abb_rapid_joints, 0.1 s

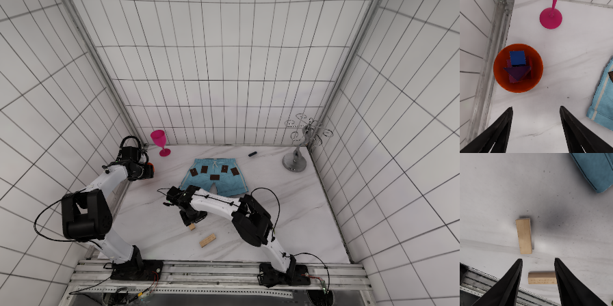R joints 64 123 101 -63 3 32, 200 87 65, 9 8 -99, 53 -85 -2, 48. L joints 9 97 71 -34 -2 -2, 411 375 112, 48 10 -87, 20 -98 0, 68. Camera -124 -89 880, 67 2 -74, 2 -100 -1
T_ROB_R: MoveAbsJ [64.0,122.6,101.3,-62.6,3.1,32.2], vmax, fine, tool0;
T_ROB_R: g_MoveTo 47.8;
T_ROB_L: MoveAbsJ [9.1,97.0,70.8,-34.2,-1.9,-1.9], vmax, fine, tool0;
T_ROB_L: g_MoveTo 67.8;

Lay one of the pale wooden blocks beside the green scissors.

T_ROB_R: MoveAbsJ [64.7,126.4,106.8,-66.7,2.7,32.0], vmax, fine, tool0;
T_ROB_R: g_MoveTo 48.8;
